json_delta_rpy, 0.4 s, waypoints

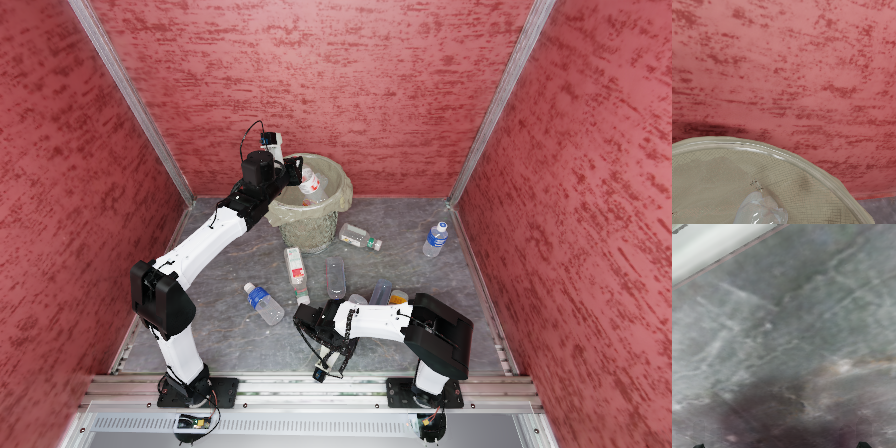R 128 -77 27, 13 -9 -99, 45 89 -2, 58. L 525 55 380, 93 -34 -15, -28 -91 32, 30. Camera -126 -60 885, 64 -1 -77, 0 -100 1

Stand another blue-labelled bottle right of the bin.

{"right": {"position": {"x": 1.5, "y": 3.9, "z": -2.5}, "rotation": {"roll": 1.1, "pitch": -0.2, "yaw": -0.5}}, "left": {"position": {"x": 52.0, "y": -22.5, "z": -112.3}, "rotation": {"roll": 12.5, "pitch": 21.3, "yaw": 1.7}, "grip": 0.18}}
